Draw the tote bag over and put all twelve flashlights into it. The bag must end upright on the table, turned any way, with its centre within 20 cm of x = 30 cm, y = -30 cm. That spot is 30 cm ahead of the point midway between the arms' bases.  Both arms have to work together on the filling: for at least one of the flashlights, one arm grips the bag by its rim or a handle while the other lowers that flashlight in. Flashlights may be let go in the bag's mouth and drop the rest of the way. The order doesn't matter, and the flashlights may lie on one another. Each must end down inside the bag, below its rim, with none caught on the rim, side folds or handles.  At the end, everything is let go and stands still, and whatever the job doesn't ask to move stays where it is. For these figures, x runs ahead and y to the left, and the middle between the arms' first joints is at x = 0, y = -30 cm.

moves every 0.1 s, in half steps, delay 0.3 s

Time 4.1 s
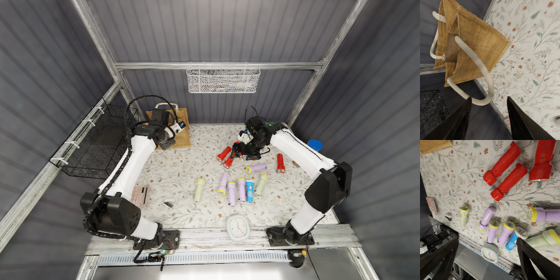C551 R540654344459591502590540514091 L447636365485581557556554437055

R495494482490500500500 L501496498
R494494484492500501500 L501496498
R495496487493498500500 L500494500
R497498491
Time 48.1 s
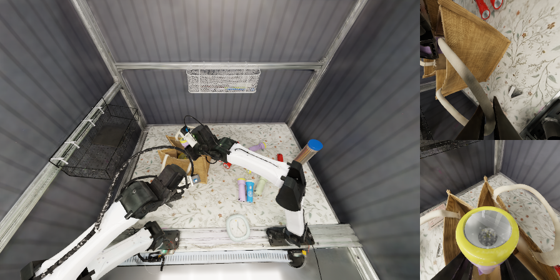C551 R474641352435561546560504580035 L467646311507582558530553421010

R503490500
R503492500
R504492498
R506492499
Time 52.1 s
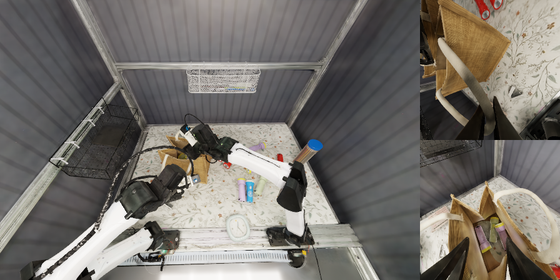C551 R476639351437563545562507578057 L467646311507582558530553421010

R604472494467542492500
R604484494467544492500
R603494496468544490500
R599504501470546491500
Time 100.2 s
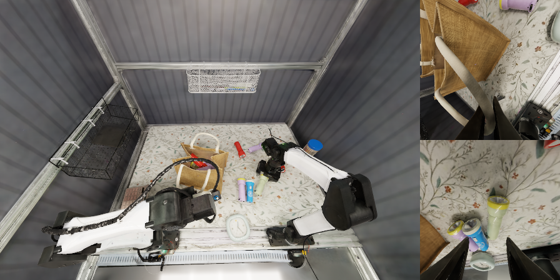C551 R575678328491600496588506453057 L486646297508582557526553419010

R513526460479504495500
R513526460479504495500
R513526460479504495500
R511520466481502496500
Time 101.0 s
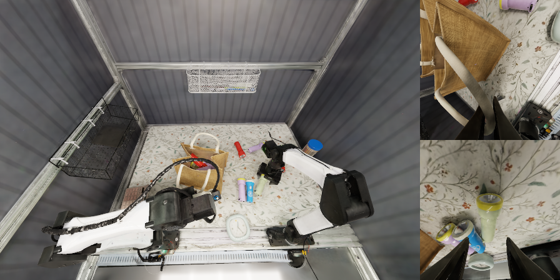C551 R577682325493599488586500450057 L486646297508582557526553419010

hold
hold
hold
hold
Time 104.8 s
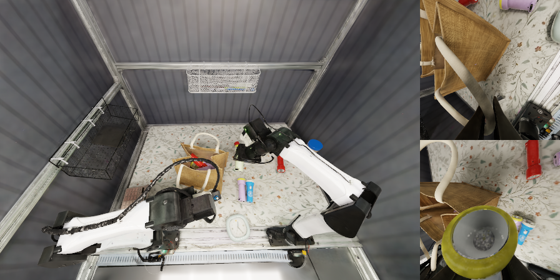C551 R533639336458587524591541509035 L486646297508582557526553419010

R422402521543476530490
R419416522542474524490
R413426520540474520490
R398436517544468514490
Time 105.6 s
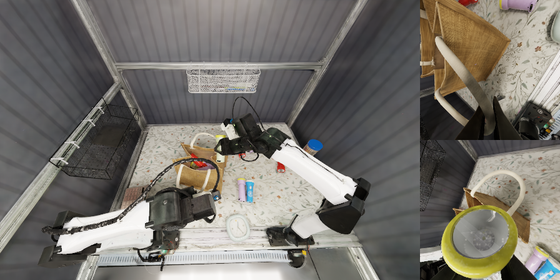C551 R508628340438571533577547543035 L486646297508582557526553419010

R446498504540476489490
R458492507535480492490
R470476511529486501490
R476480510523490502490
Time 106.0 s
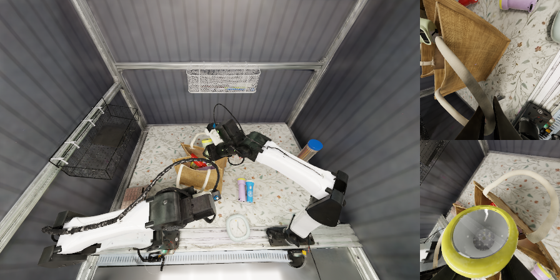C551 R498635339441574532573533559035 L486646297508582557526553419010

R478484507519492504490
R478490504517492504490
R479496502515492503490
R479494502515492503490
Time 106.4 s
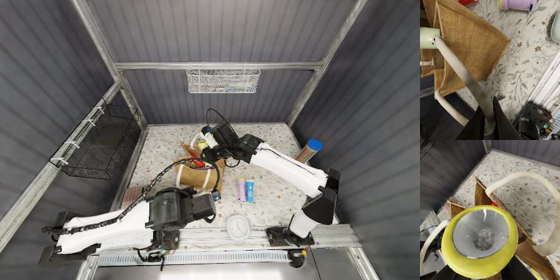C551 R496636340442574535572526564035 L486646297508582557526553419010

R479492502515492506490
R480490501515492506490
R480490501515492506490
R481478503514494508490
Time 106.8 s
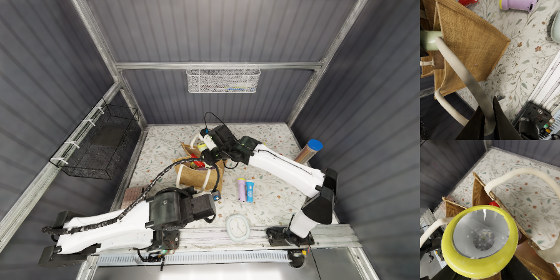C551 R496640339443575535572524566035 L486646297508582557526553419010

R481472503514494508490
R483470503513494509490
R483470503511494508490
R482472502511496508490
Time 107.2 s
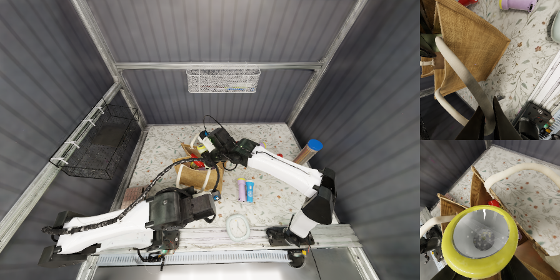C551 R496642339444575535571522567035 L486646297508582557526553419010

R483472503511496508490
R484472501511496508490
R489476502508496506490
R496482502507498505490
R500486500
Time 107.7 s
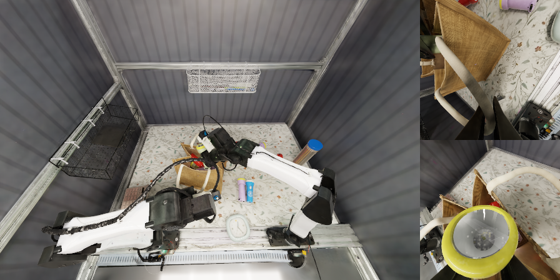C551 R494641339442573536570522568035 L486646297508582557526553419010

R500488500
R501490498
R502490497
R502490497
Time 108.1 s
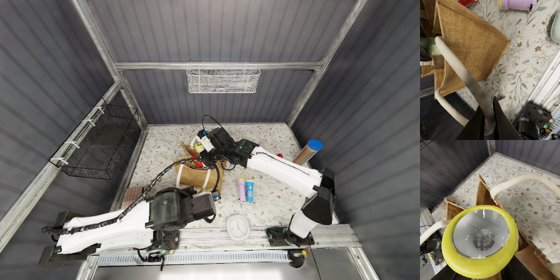C551 R493640340441571537569521570035 L486646297508582557526553419010

R502492497
R504492498
R503496500
hold
hold
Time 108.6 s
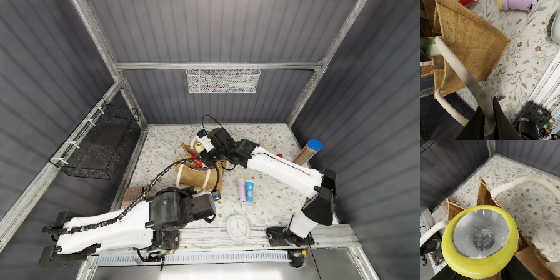C551 R493639340440571538569521570035 L486646297508582557526553419010

R500504500
R500504500
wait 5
R494490501509496508490
R487476501520490516490
R486468495529478518490
R485456490537468516490
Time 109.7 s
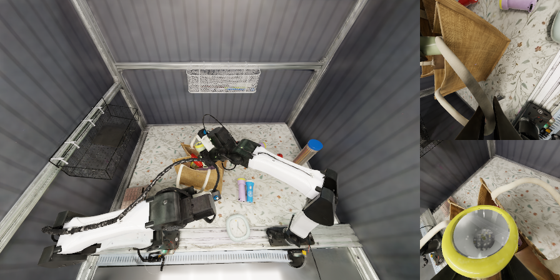C551 R493638340440570538568521570035 L486646297508582557526553419010

R483454486542462513490
R485460483545460509490
R491474482542466510490
R497484481538472512490
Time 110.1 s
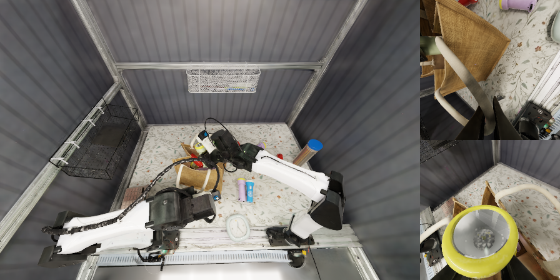C551 R493636338433562540560514579035 L486646297508582557526553419010

R498486482532478513490
R498480486530482513490
R493474493524486514490
R496478492520490516490
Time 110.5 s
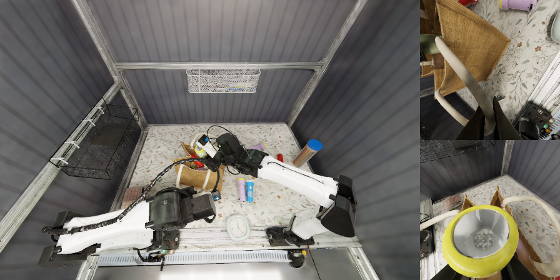C551 R494637335427555540549502587035 L486646297508582557526553419010

R499482492516494519490
R500488493513496516490
R497484493510496514490
R494480498508496510523
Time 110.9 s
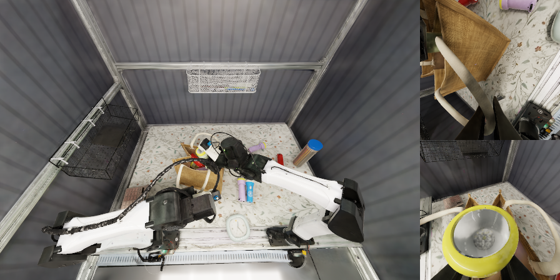C551 R495636334423549542546496589035 L486646297508582557526553419010

R494482498506496509523
R495484497504496508521
R496490495504496505500
R496496495
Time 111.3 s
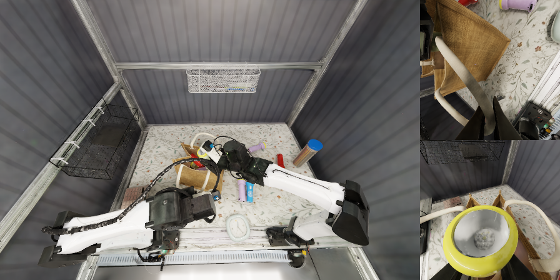C551 R495636334422545543546495589057 L486646297508582557526553419010

R498502496
R498506496
R500508497
R500506497
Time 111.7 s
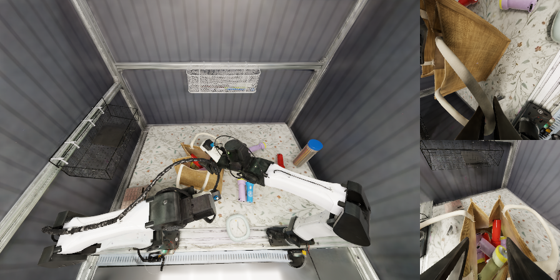C551 R495633334420542543545495589057 L486646297508582557526553419010

hold
hold
hold
hold
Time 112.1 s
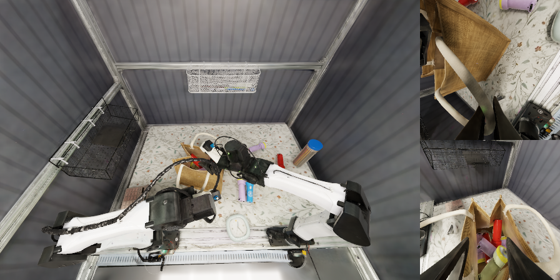C551 R495634333420542542545495589057 L486646297508582557526553419010

R524488514490510498500
R548476529481520496500
R548474529481520496500
R558472543475528497500
R568484550468534497500
R579500558462540495500
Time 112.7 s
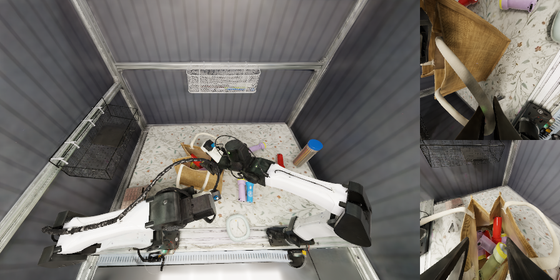C551 R498633335422545544548498588057 L486646297508582557526553419010

R585508559457546495500
R584516554457546495500
R583520553456546496500
R583528553456548496500
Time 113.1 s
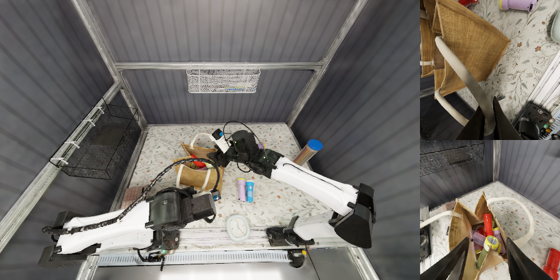C551 R508630342430552549561509579057 L486646297508582557526553419010

R582538554455550495500
R581544552453550497500
R581548549453550497500
R583548548455550498500
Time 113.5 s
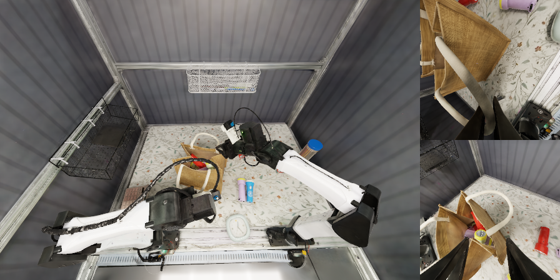C551 R519631350440560553575522562057 L486646297508582557526553419010

R582548547458550497500
R580550546460552499500
R580552543460552499500
R580554543460552499500
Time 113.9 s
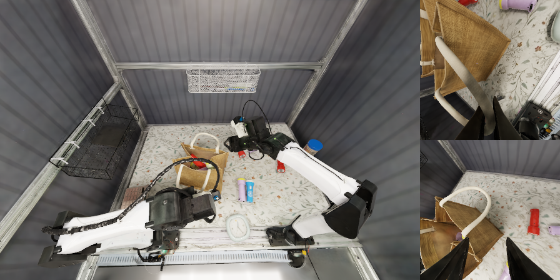C551 R530636357451570552586532539057 L486646297508582557526553419010

R581554544460554499500
R582558543461554500500
R582560540461554500500
R583562538461554500500
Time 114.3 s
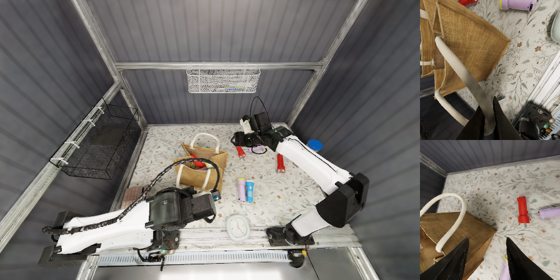C551 R540642364462578550592537513057 L486646297508582557526553419010

R580562539461554500500
R581564537461554500500
R581568534461554500500
R582570533462554498500
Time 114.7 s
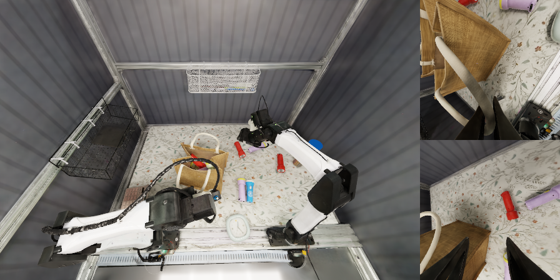C551 R550649372471585545591539485057 L486646297508582557526553419010

R582572530462554498500
R580572529462554498500
R581574527462554498500
R581574524463554496500
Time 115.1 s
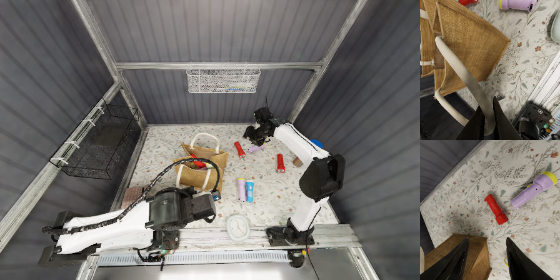C551 R560658379479590538583537458057 L486646297508582557526553419010

R580578522463552496500
R561558506469540495500
R558556504471536497500
R553550501472534495500
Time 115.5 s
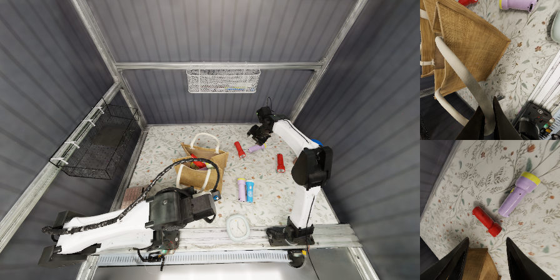C551 R570667386485594530570531436057 L486646297508582557526553419010

R555552504472534495500
R549548495475528494500
R545548488475524494500
R541540487476522493500
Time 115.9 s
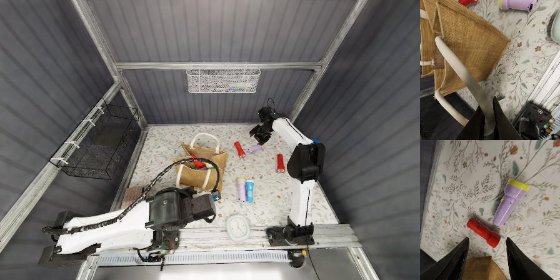C551 R575672390488596525560527425057 L486646297508582557526553419010

R539536493477522494500
R540538491479520492500
R540540484477520494500
R540540481477518494500
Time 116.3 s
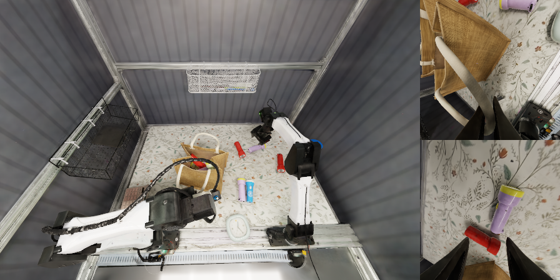C551 R578676392489597522553524419057 L486646297508582557526553419010

R537538485479518492500
R538538487479516492500
R533534484480514493500
R531530480480512493500
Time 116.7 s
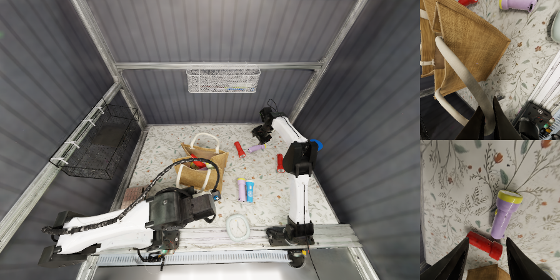C551 R580678393490598519549522415057 L486646297508582557526553419010

R529526476483510493500
R526524477483508493500
R525526478485508494500
R525526478485508494500
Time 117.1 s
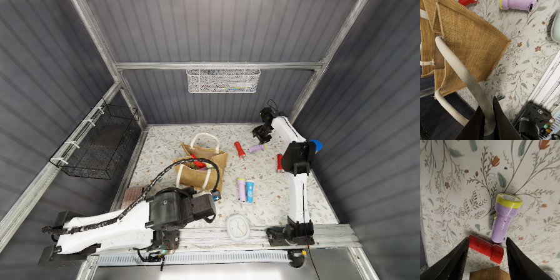C551 R581679394490598518547520414057 L486646297508582557526553419010

R524522480486506492500
R516518484489504495500
R507506490495502497500
R501498496
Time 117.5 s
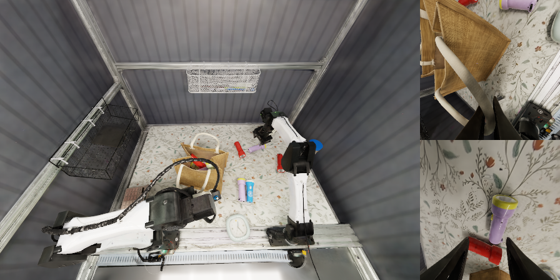C551 R583681392492599514545516412057 L486646297508582557526553419010

R500496500
R497496500
R497496500
R497496500
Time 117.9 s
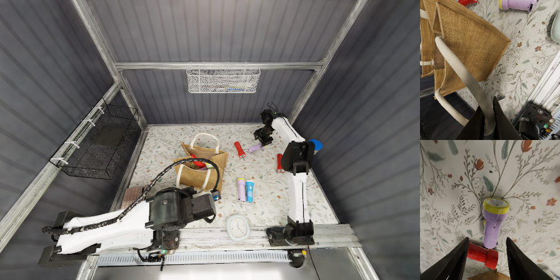C551 R585683391494599511544512411057 L486646297508582557526553419010

R498496499
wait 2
R499494502
R498492503
R498492503
R498492503
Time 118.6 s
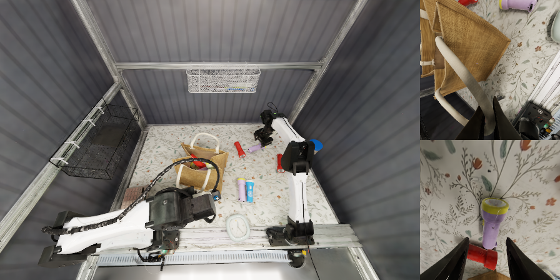C551 R585683391494599510544512411057 L486646297508582557526553419010

R499492502
R500490503
R499492502
R499494502
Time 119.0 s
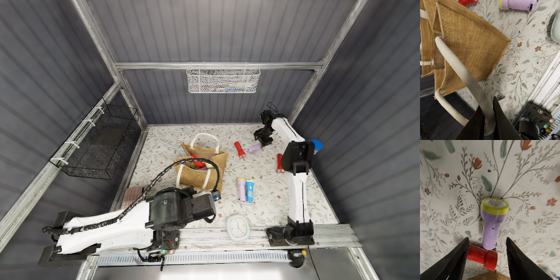C551 R585684391494599510544512411057 L486646297508582557526553419010

hold
hold
hold
R494514498499510502500
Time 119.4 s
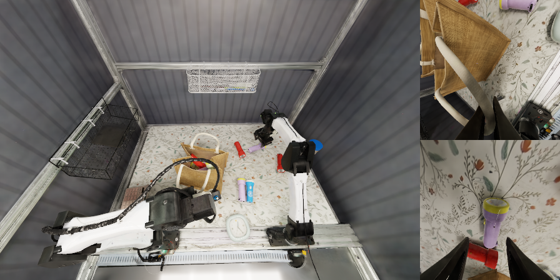C551 R585682391494599511544513411057 L486646297508582557526553419010

R487528494500522503500
R490550493500520503500
R493562500502516501500
R491558513507508500500
R491552516507504500500
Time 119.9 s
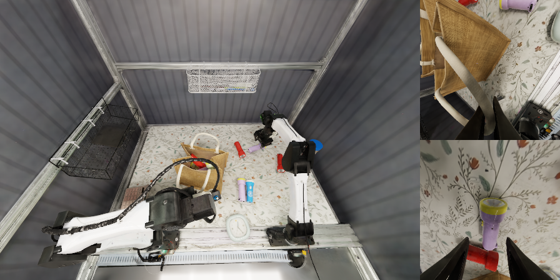C551 R585686389494599509538511408057 L486646297508582557526553419010

R492540519506502499500
R492530521
R491526516
R493530510
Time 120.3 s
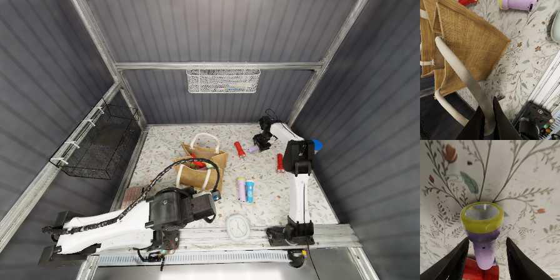C551 R584694389494599512535513407057 L486646297508582557526553419010

R494530505498500499460
R493530503497500498460
R494530501496500499461
R494532498494500498466
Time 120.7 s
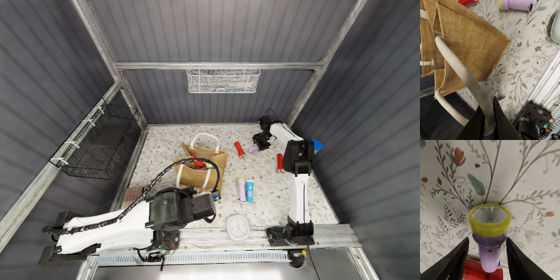C551 R584693391494599514534516407039 L486646297508582557526553419010

R494530498494500498466
R494530498494500498466
R485484490498492499490
R477438481501484498490
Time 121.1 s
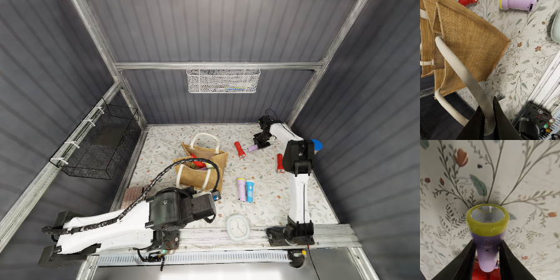C551 R584693392494599515534516407034 L486646297508582557526553419010

R461404468510470500490
R450370460517460500490
R443346460528452502490
R442338464533450506490
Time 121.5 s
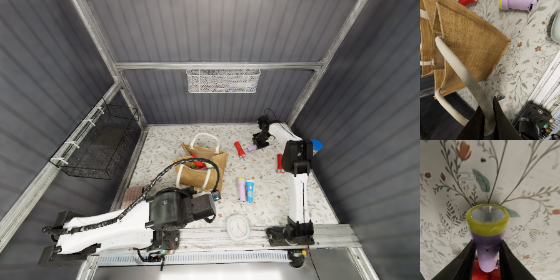C551 R581693390494599513538515409034 L486646297508582557526553419010

R440354463533448506490
R440374460533448506490
R438386457530446506490
R435384460533446506490
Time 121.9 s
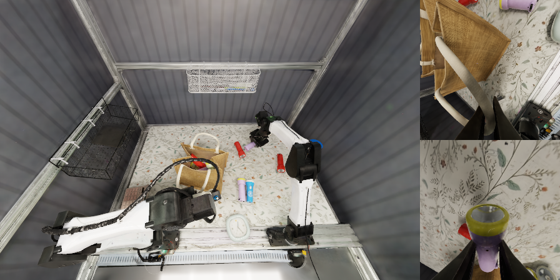C551 R572673385490597523557525422034 L486646297508582557526553419010

R434378466537446506490
R435376464539446507490
R434378461539446507490
R434380461539446507490
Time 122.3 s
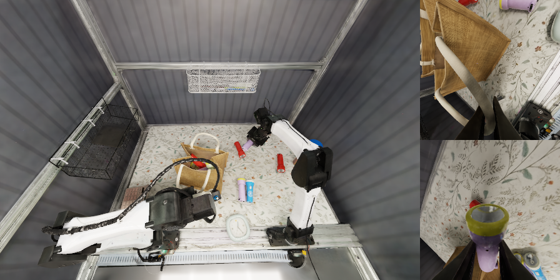C551 R562661378483594530574532441034 L486646297508582557526553419010

R431384459539446507490
R430388456539446507490
R430390456539446507490
R430390456540446509490
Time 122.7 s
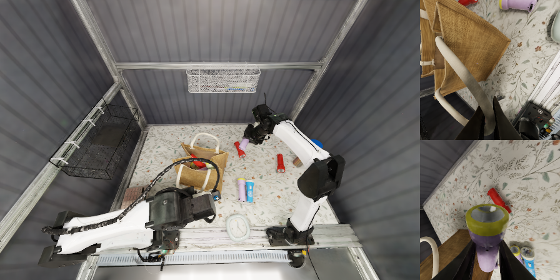C551 R552648372473589537585539466034 L486646297508582557526553419010

R429392455541446511490
R426390456542446513490
R424392455544448514490
R423394456545448516490
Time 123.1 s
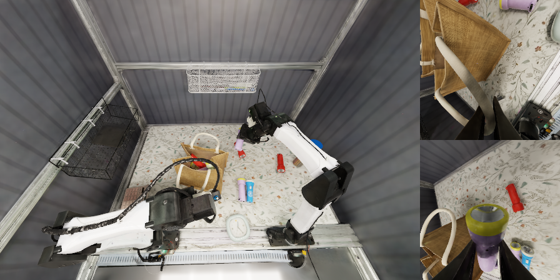C551 R541639365464585539590542492034 L486646297508582557526553419010

R446408469537460516490
R446414469539462517490
R441416466541460519490
R448424469536466518490
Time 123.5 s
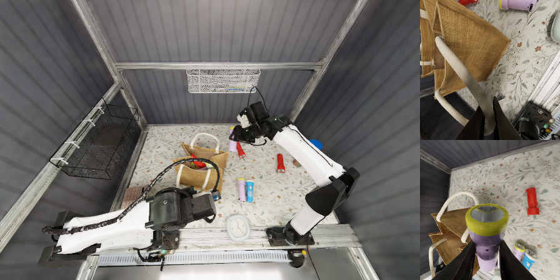C551 R530631359452579539588544518034 L486646297508582557526553419010

R439420465538462522490
R435420464543460523490
R423424456547454523490
R412422451549450524490
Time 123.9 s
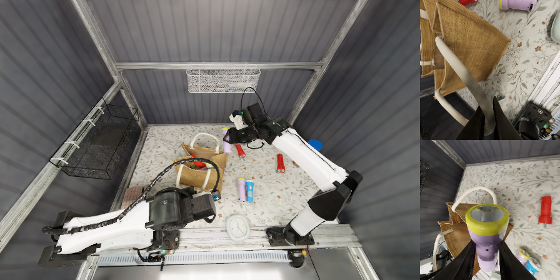C551 R522628355444573539583544535034 L486646297508582557526553419010

R414424452552450524490
R416424456554452523490
R422434455556452517490
R428438457556454514490
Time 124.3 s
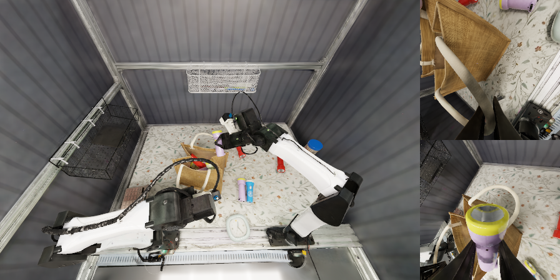C551 R510627348434566535571541557034 L486646297508582557526553419010

R450438470547466513490
R461450475543470508490
R469462481539474503490
R469472481537474499490
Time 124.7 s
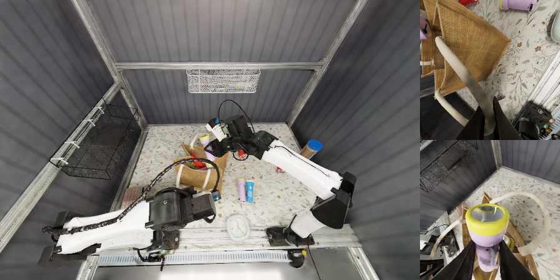C551 R498627341426560531556530577034 L486646297508582557526553419010

R479474488530482502490
R483480496527484499490
R487480498524488500490
R487482498524488500490
